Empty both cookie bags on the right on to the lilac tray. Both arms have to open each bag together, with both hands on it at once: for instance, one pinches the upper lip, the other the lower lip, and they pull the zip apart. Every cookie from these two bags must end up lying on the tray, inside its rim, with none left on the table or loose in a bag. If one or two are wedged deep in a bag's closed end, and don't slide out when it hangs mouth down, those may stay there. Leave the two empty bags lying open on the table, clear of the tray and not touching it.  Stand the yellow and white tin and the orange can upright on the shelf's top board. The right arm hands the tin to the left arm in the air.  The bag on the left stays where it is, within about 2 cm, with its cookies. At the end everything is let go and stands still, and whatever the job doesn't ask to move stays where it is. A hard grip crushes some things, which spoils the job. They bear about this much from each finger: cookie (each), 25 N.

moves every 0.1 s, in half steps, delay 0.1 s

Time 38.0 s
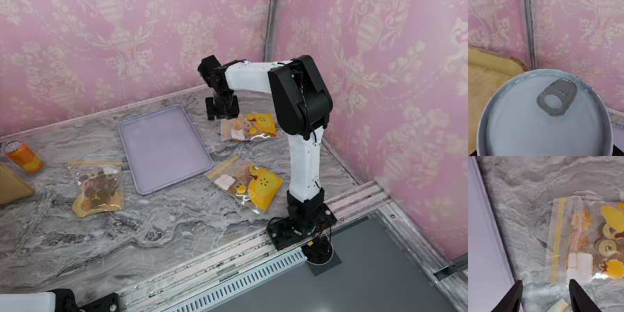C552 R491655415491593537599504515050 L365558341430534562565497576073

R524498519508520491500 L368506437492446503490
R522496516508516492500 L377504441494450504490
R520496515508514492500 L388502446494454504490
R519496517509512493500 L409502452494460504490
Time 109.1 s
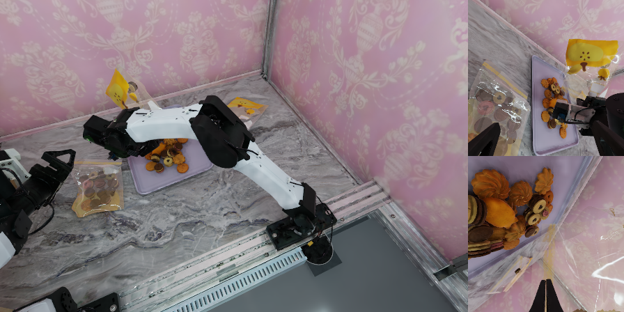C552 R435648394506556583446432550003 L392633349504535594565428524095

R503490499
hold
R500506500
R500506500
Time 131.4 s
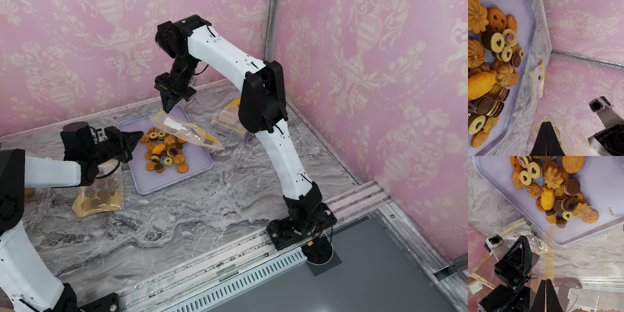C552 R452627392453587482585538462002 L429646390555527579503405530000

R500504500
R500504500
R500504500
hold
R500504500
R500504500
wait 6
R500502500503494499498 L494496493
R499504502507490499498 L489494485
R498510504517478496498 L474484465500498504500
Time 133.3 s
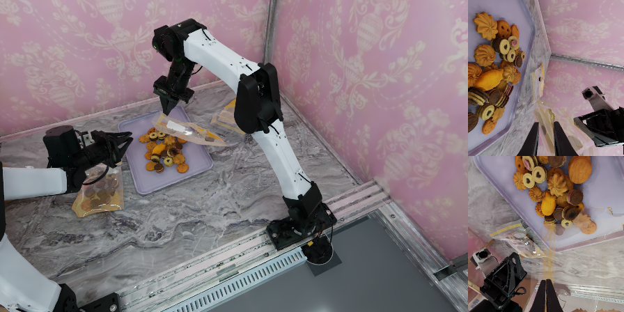C552 R450631393458589484590539479002 L421641381550528582507404528027

R500522515552438490498 L425490416507486555540
R499526522555436489498 L421500416505482563540
R499524523557436490498 L418504417505480565529
R495516526558436492498 L416506416504478567513
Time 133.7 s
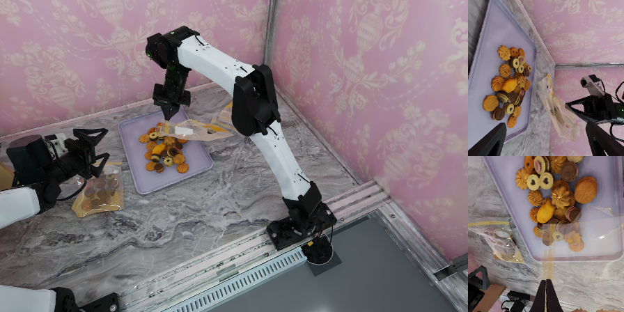C552 R450637393466594490593535513002 L410634368535531588528407522086

R494506528559434495498 L415506418504478567505
R493490532562436498498 L424508424502480562500
R491478535564436499498 L433508434500482556500
R492472540564440499498 L451514453497488542500
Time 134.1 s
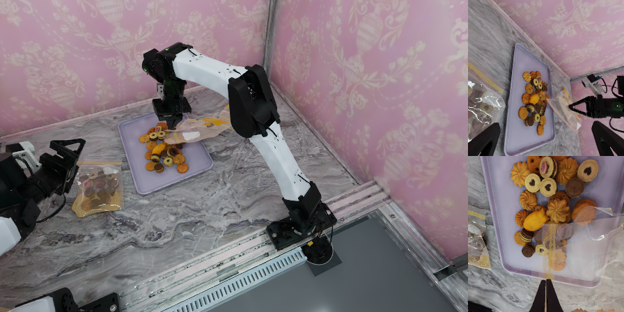C552 R450647395474597499585523546002 L398631355514532594553418520095

R492472544564444497498 L463516465495492533500
R495476548563450495498 L478520480492496518500
R498478551562454492498 L487518490493498510500
R496474550562458492498 L493516495493500506500
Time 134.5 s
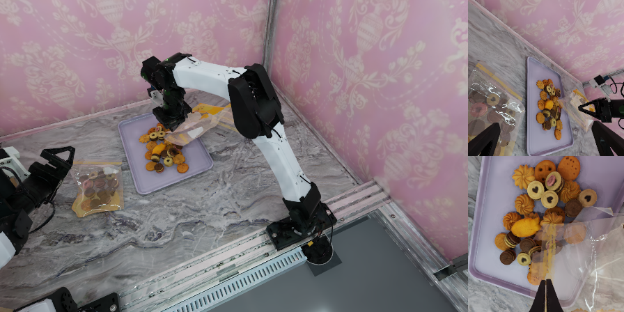C552 R451651398478597513570507571003 L393631350504532594564426522095

R494472550562462492498 L494514498494500504500
R489464541559468490498 L494514498495500502500
R485458535558476492498 L494512498
R483452525554484491498 L494510498
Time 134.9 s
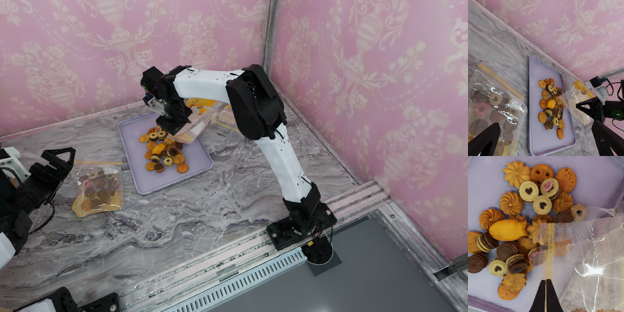C552 R451656402482594528555486582003 L392631349504533594565428523095

R487450516552490490498 L498510499
R487448514552496490498 L498508499
R490448513550498489498 L500506500
R493448512553500488498
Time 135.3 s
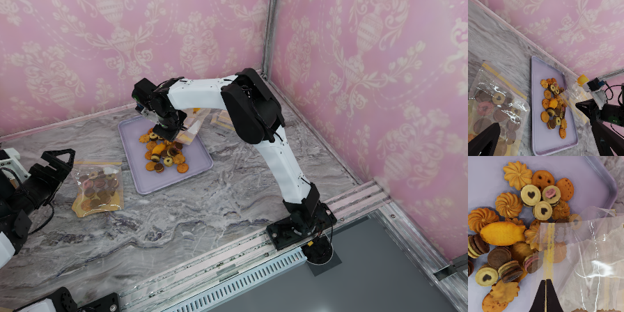C552 R449658401487589544546467582003 L392632349504535594565428524095

R491450511555502484498
R492456509558502481498
R492458509561502478498
R496472509560504478498
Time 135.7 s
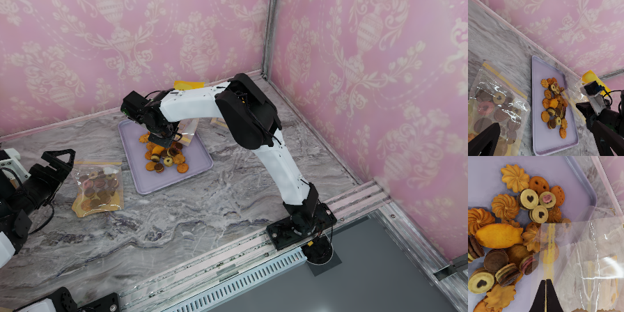C552 R447656399493579560540447575003 L392632349504535594565428524095

R498480510558506477498
R501484513547506481498
R503480514539506484498
R504472517530506491498
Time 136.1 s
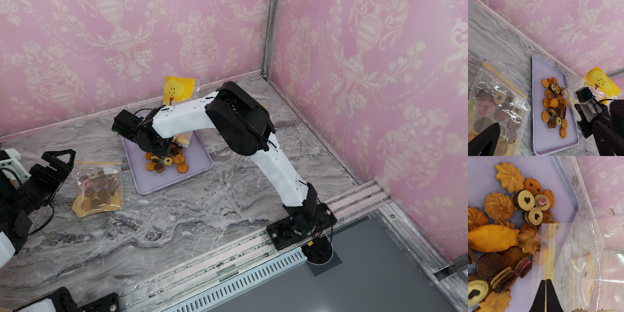C552 R446657398500566575532429563003 L392633349504535594565428524095

R502470516523506497498
R502474512518504499498
R501478509515504500498
R501478507513502499498
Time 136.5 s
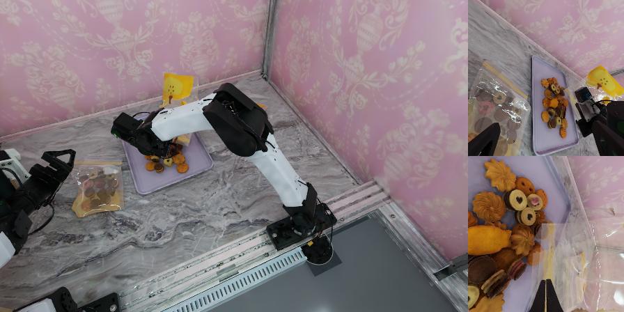C552 R446656399502561579531424558003 L392633349504535594565428524095

R502482505512502498498
R501488503507502499498
R501490503
R501494503
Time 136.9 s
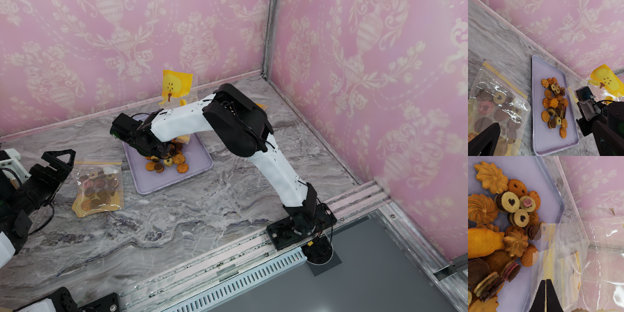C552 R446654400504557582530421554003 L392633349504535594565428524095

R499496502
hold
hold
R479468489511480481498
R459440478522462459498
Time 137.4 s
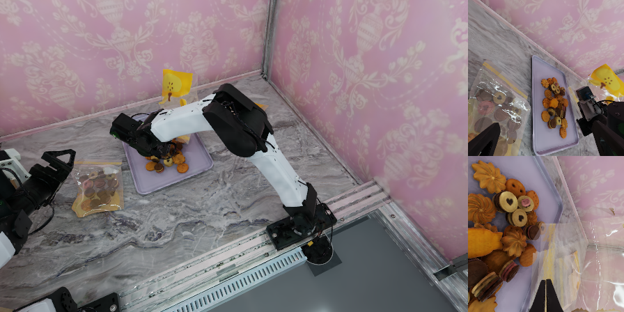C552 R447654400504557582529421553003 L392633349504535594565428524095

R477382473520478485498
R505332474514502519498
R487426505509490489498
R459540530508466445498
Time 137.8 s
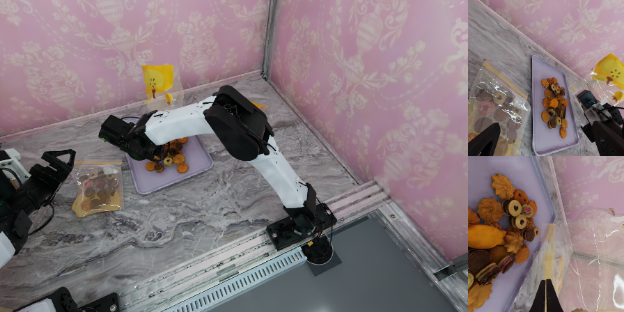C552 R442644395499551586515415550003 L392633349504535594565428524095

R496514515503490477498
R541440490496520531498
R522470501498506510498
R472544520501478468498
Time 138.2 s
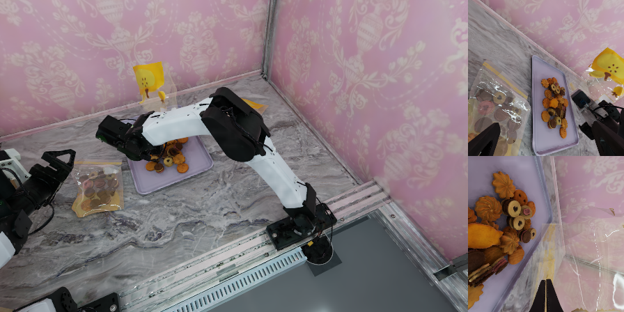C552 R441644396500549587505413549003 L392633349504535594565428524095

R495500511501496498498
R538428488496524544498
R518468499497508516498
R472546520500478470498
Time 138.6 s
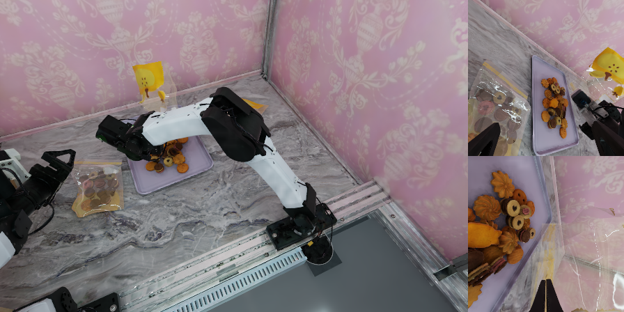C552 R441644396500549587505413549002 L392633349504535594565428524095

R495504511499496497498
R538430488494524543498
R534470493497518538498
R504546506500502511498
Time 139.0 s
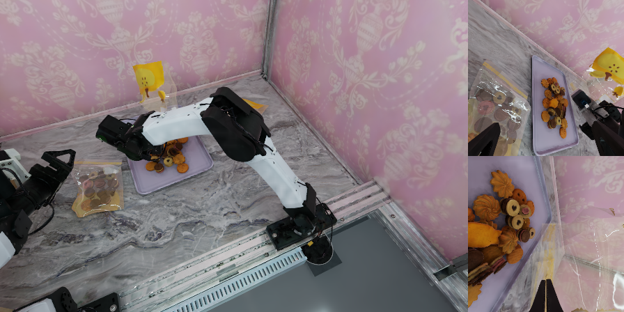C552 R441644396501549587506413548003 L392633349504535594565428524095

R493586512499494493498
R492590509496492485498
R495544507496496494498
R492500508499498506498
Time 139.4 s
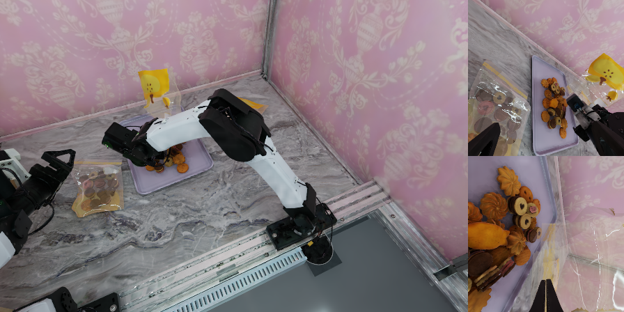C552 R442652395501548587504413548003 L392633349504535594565428524095

R492494508499498508498
R495496507498498506498
R498498506
R501498503
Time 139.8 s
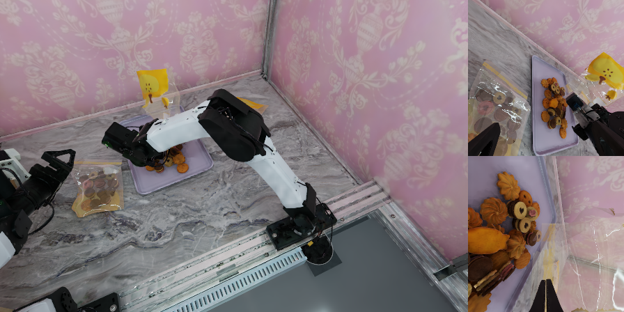C552 R441652396499548588505412548003 L392633349504535594565428524095

hold
hold
R502496501
R502496501
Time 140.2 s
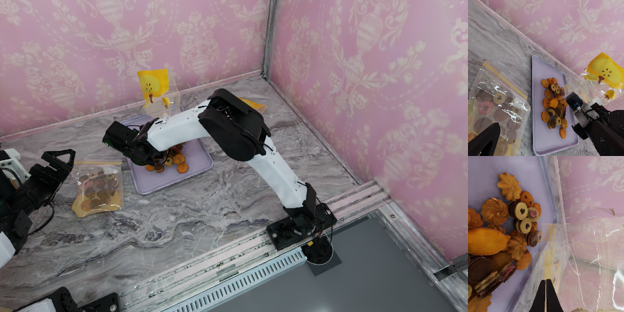C552 R441653396498549587506413549003 L392633349504535594565428524095

R502494501
R503494499
R503494499
R503494499
R500494500
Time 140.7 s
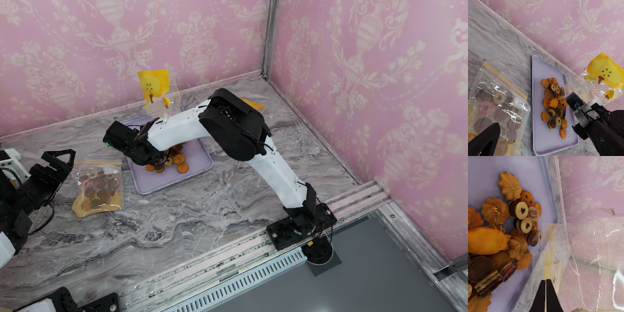C552 R441652396498549587506413549003 L392633349504535594565428524095

hold
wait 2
R497500501504502506498
R495500502506502511498
R488500503512504527498
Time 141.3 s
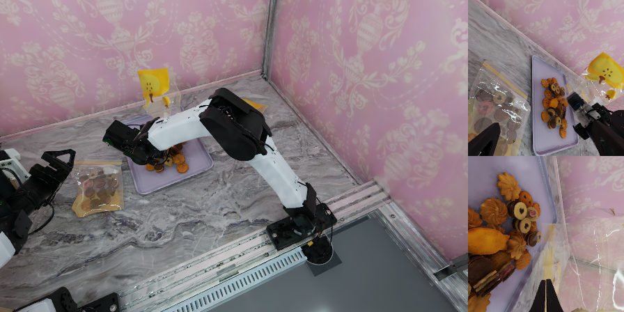C552 R441652396498549587506413549003 L392633349504535594565428524095

R482498506517506542498
R475492509522510555498
R469484511526512566498
R466470514528514573498
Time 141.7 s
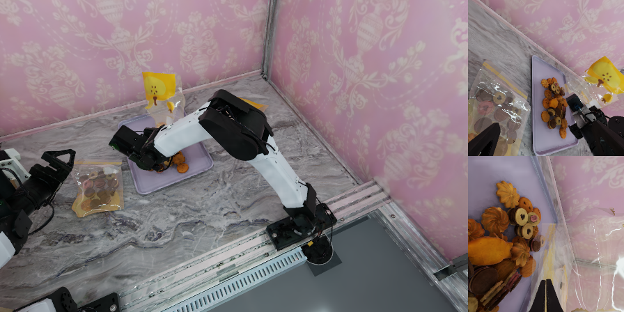C552 R440655397493544589519413545003 L392633349504535594565428524095

R465464515528514577498
R464454517525514578498
R467454516521514579498
R471460516518514575498
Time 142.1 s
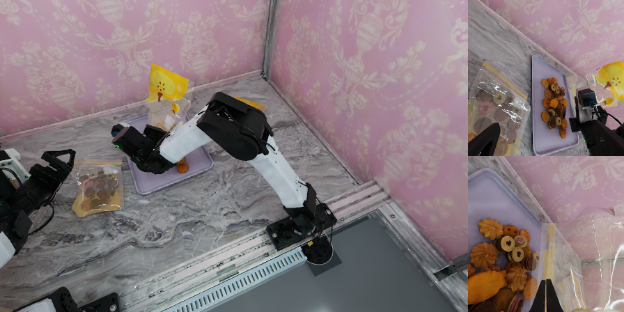C552 R436650399485530594549420533003 L392633349504535594565428524095

R477470514514514569498
R483488510511512555498
R484504506508508543498
R489436504507502503498
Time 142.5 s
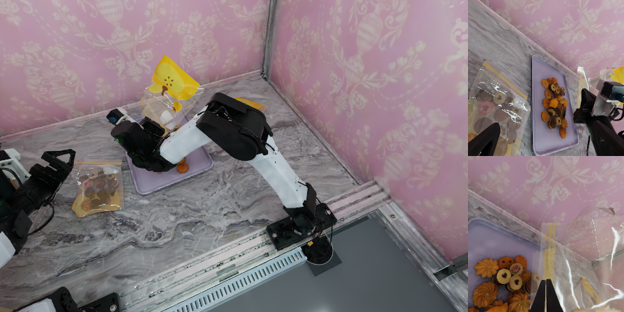C552 R432641401482517597573437525003 L392633349504535594565428524095

R490362502511498470498
R493458501501504513498
R498572499492512575498
R503540499496506524498
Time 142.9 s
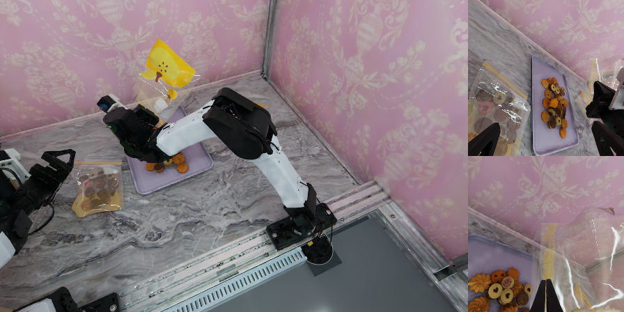C552 R431629402481513597577440523002 L392633349504535594565428524095

R499456497505496448498
R494492498501500487498
R494574499493508558498
R499524497498502519498
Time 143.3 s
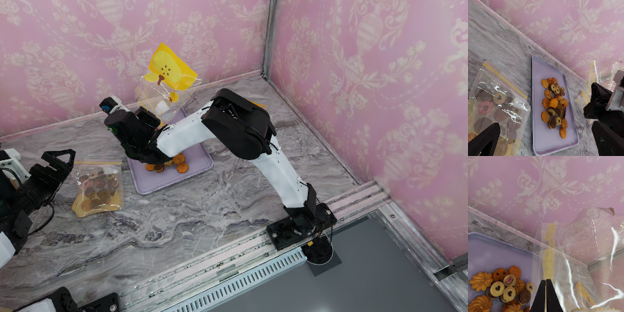C552 R431631402482514597578441523002 L392633349504535594565428524095

R497442497508494447498
R494490498506496461498
R494578499501500509498
R496616498497504523498
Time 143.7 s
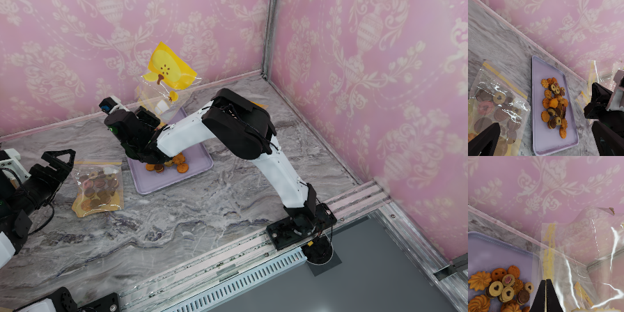C552 R431631402482514597575438523002 L392633349504535594565428524095

R497622497495502511498
R494568498497502507498
R494516499501502513498
R491506501503502514498
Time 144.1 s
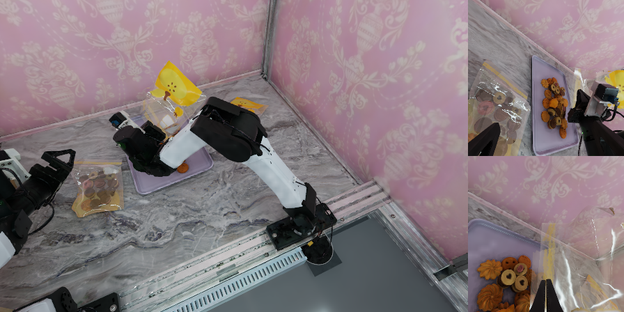C552 R432645401483516597576440524003 L392633349504535594565428524095

R492510499502500510498
R494514499
R496518500
R498518499
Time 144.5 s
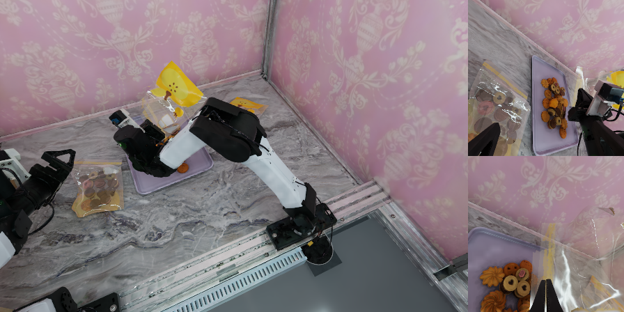C552 R431644402482514597580444523003 L392633349504535594565428524095

R500510500
hold
hold
hold
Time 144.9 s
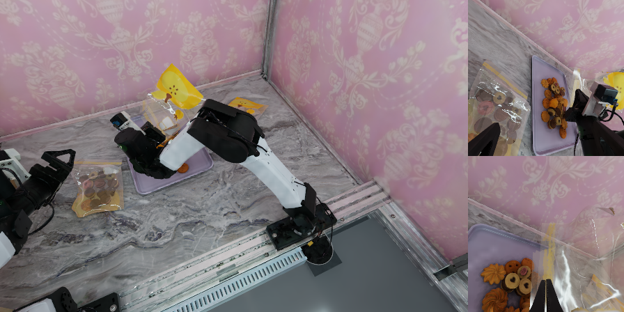C552 R431646402482514597580444523003 L392633349504535594565428524095

hold
R503500499498498495498 L503496512500502504500
R505504498498496490498 L509492525502506512500
R511510494497490477498 L518482560505514524460
R518518488496482463498 L527462590510522537460
R527522483494474447498 L530438624518530554460
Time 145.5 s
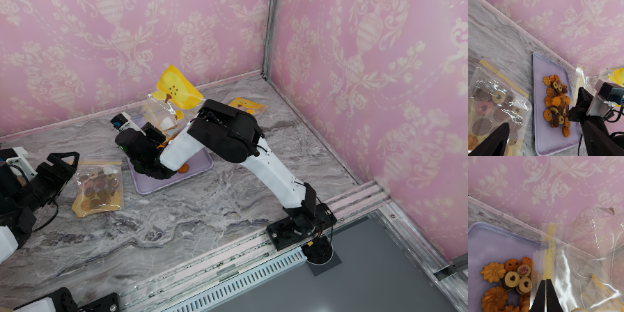C552 R432648401482515597577441524003 L394635353506538592568431524066

R528512481492468442498 L532426638523534562460
R527500483493466440498 L535426646525536568460
R526500485494464439498 L538430645525538569473
R526508485493464434498 L541436644522538570490
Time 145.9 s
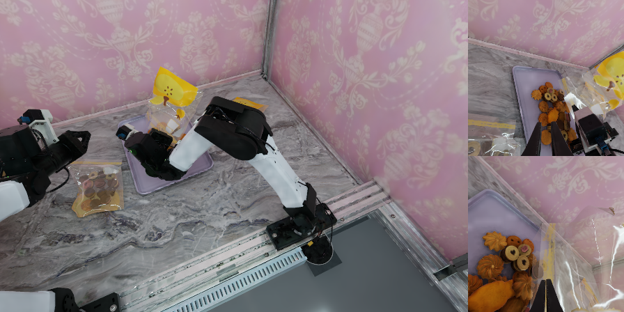C552 R437653398475525594555424534003 L400628375515534593586450504005

R527516483492462431498 L541440642520538570500
R525514482491464435498 L544456636515536565500
R525512482491466440498 L545474628511534561500
R519506486492472453498 L545504617505528550500
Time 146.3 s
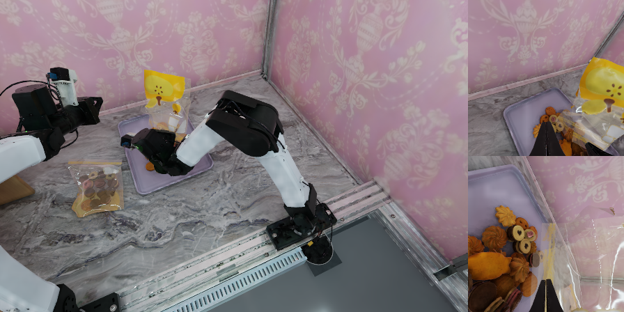C552 R440655397471536589525413543003 L405618399523528593596480483000

R516506487494478463498 L545526608501522539500
R514506488496484474498 L541542592496514524500
R513502490496488483498 L535548580496508515500
R511496494498492490498 L528538558494504508500
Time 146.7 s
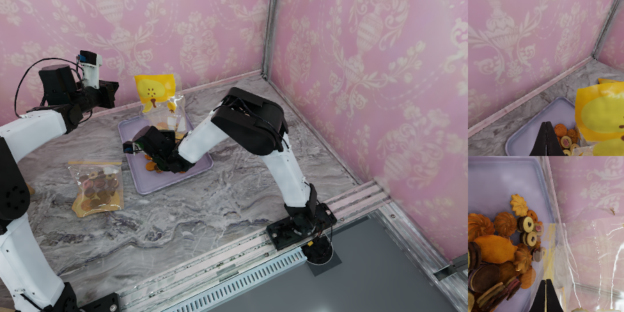C552 R442657396470542585508412546003 L411620417528530591596498472000

R509490495498494495498 L519526543498500506500
R508488497497496497498 L514512523
R508486497497496497498 L512502514
R508488497 L511498509
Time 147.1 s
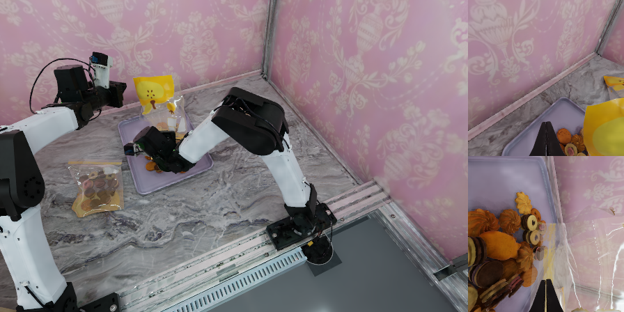C552 R442657395469544585504412547003 L413625423527532591596499472000

R505494498 L511498509
R503502499 L511500509
R501506498 L512500507
R500504500 L510502507
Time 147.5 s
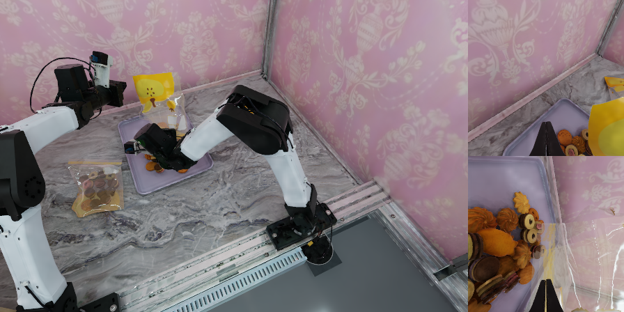C552 R443655395468544584503412548003 L413624424527531591596500472000

L506504502
L502506501
L498506499
hold
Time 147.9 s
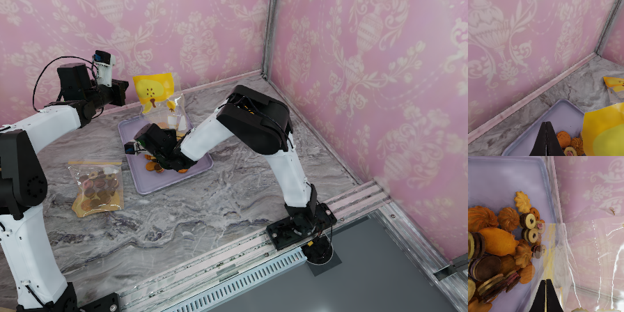C552 R443655395469545584503412548003 L414624424527532591596500471000

hold
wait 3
L492506518
L487512536
L488510532
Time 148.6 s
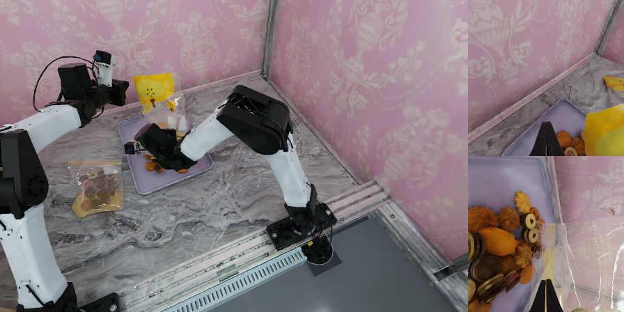C552 R443655395469545584503412548002 L414625426527532591596500471000

L492510514
L572502490
L653492479
L562492487
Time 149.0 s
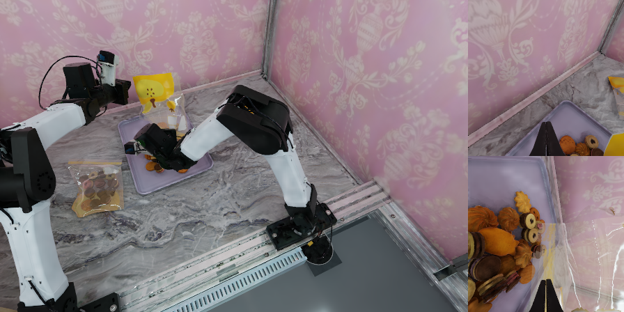C552 R443655395469545584503412548002 L417628429526533591596501472000

L439480500
R486506487500490496498 L396466503506502496500
R482504481499488497498 L407466504506500496500
R488502486500492500498 L470482498
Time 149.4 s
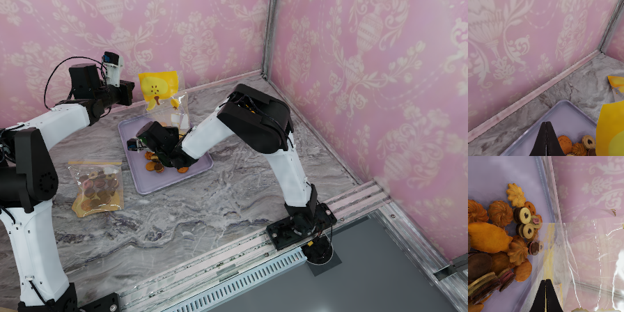C552 R444655397471544585504412547002 L413628429524533591597501475000

R495502496 L527496494501512498500
L535496495501512498500
L521496496501508498500
R504504500 L508496497
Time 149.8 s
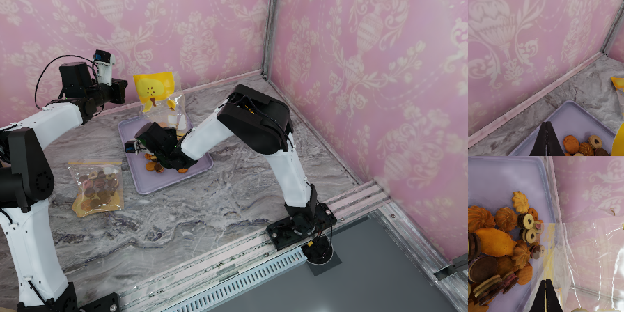C552 R443655396468544584503412547002 L412627429526533591596500472000

R504504500
L498496499
L496498498
L496498498
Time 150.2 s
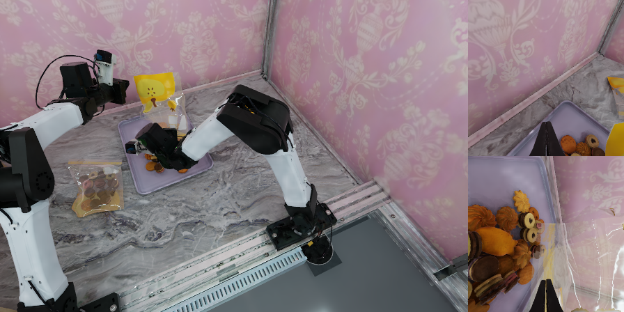C552 R443656396468544584503412548002 L413627429528532590596500471000

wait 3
L491498501
L484498502
L604498486
L723498472
L591496487
L402470510506500501500
R472500484496484494498 L346458514510502498500
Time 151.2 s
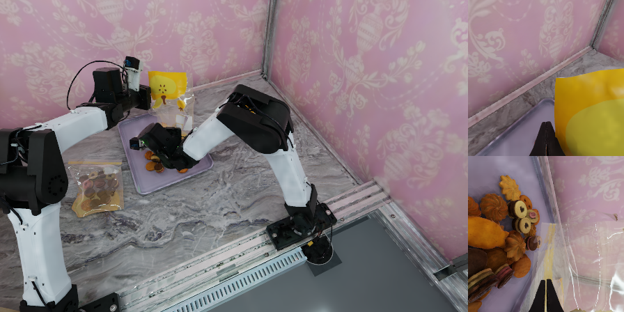C552 R447656398475542587509411546003 L430632427528536589596500470000

R472498484497484497498 L368460513509498499500
R486494498499494497498 L463490504
R497494507 L543504501498514499500
R502494510 L667502487500514500500
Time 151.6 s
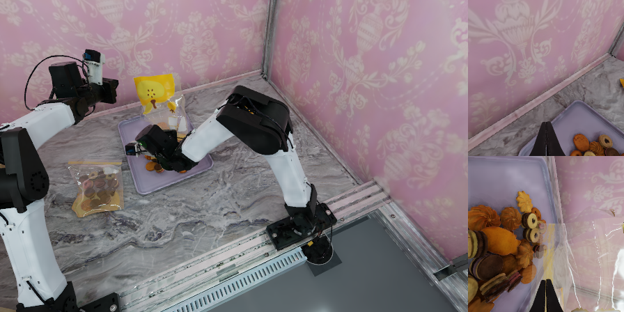C552 R443656395468544584503412548002 L406626429523532592597500476000

R508500508 L758502471500506500500
R508504506 L599502488
R502506501 L389480509
R475508476498482495497 L340466514506502496500
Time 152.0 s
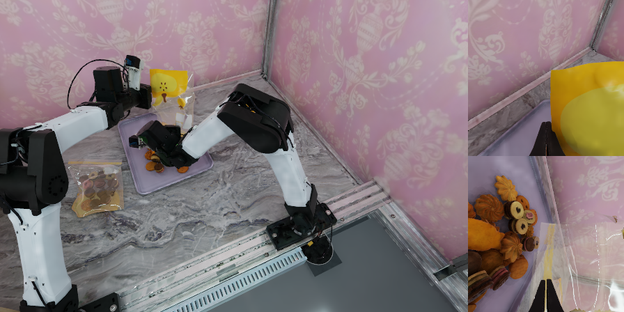C552 R447655399475542587509411546003 L430631427528536589595501470000

R476506475497484497498 L364468512507498499500
R492502492 L458494502
R506500507 L536514498496512498500
R509498510501506503498 L539514499496510498500
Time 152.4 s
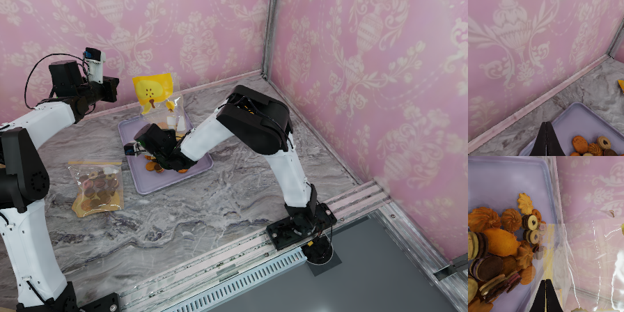C552 R442656395467545583501412548002 L407625429524531592597501474000

R509498510501506503498 L513514501
R508498508501506503498 L493512501
R507498505501506503498 L486510503
R505498504501504503498 L486506503
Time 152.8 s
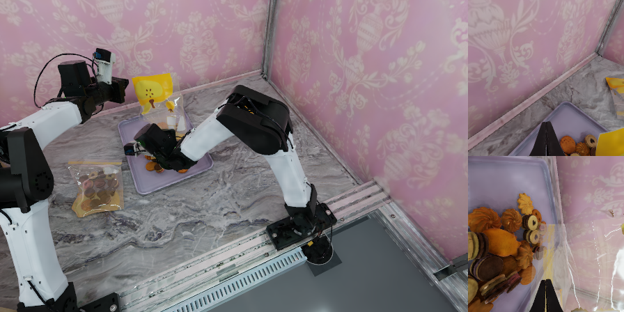C552 R442656395467545583501412548002 L413626429529532590595500470000

R505498504 L487502501
R503498503 L490498502
R503500503 L495496502
R504500502 L497496501
